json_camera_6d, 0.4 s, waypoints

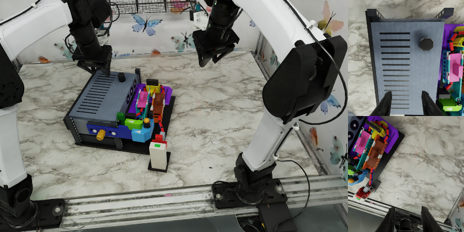R 94 -151 686, -10 50 86, 90 -32 29, 39. L -234 -140 795, 2 51 86, 99 12 -10, 44. Camera 685, -1 -69 -72
{"right": {"position": [0.094, -0.151, 0.686], "rotation": [-0.421, -0.806, 0.416, 0.901, -0.320, 0.293], "gripper": 0.039}, "left": {"position": [-0.234, -0.140, 0.795], "rotation": [0.156, -0.853, 0.497, 0.987, 0.122, -0.100], "gripper": 0.044}}

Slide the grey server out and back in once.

{"right": {"position": [0.094, -0.151, 0.686], "rotation": [-0.421, -0.806, 0.416, 0.901, -0.320, 0.293], "gripper": 0.040}, "left": {"position": [-0.234, -0.145, 0.786], "rotation": [0.159, -0.867, 0.471, 0.986, 0.115, -0.120], "gripper": 0.044}}
